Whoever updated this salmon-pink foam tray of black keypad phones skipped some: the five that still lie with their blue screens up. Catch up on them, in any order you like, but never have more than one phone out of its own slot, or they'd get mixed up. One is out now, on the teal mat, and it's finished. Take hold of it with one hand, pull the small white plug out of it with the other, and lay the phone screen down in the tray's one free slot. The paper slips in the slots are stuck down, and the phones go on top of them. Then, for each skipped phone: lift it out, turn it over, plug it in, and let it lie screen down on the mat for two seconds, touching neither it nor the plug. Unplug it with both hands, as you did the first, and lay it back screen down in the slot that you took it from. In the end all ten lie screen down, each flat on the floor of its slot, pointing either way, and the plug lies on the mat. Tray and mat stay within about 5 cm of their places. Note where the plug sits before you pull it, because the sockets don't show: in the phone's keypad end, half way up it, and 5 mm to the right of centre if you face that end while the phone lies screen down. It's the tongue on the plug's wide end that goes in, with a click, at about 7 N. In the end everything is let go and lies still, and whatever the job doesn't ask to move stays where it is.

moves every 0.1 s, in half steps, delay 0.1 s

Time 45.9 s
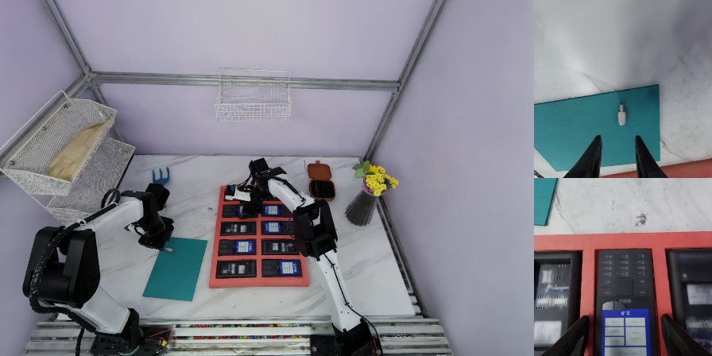C550 R480707386443582498498501600067 L417704346500600499525501597032

R500496500
R501496502
R501496502
R500496504
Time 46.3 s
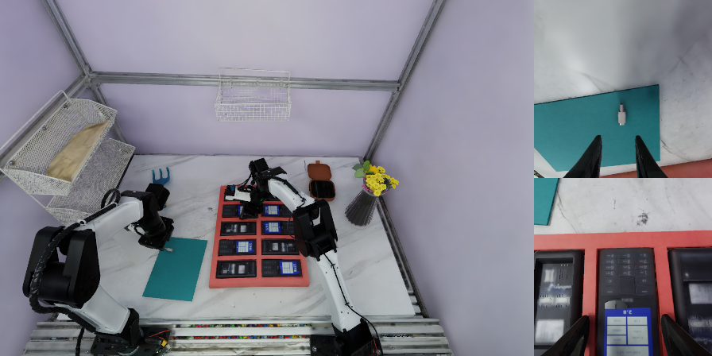C550 R480707385443582498498502600067 L417704346500600499525501597032

R509520496498502494500
R518542491493504488500
R518542491493502488474
R518540491491502488474
R515540488490502491485
R515538488490502491487
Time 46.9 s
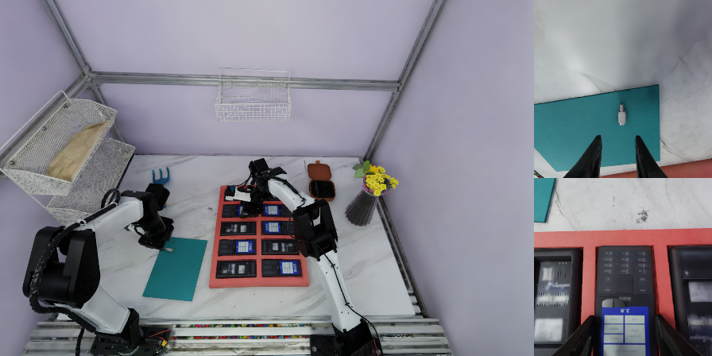C550 R480707385444583499498501600055 L417704346500600499525501597032

R515538488490502491487
R515538488490502491487
R515538488490502491490
R515538488490502491490
R505512496496500500490
R493488503500500506490
R494482502
R494476502
R494466502
R494456502
R494446502
R491438505503500507490
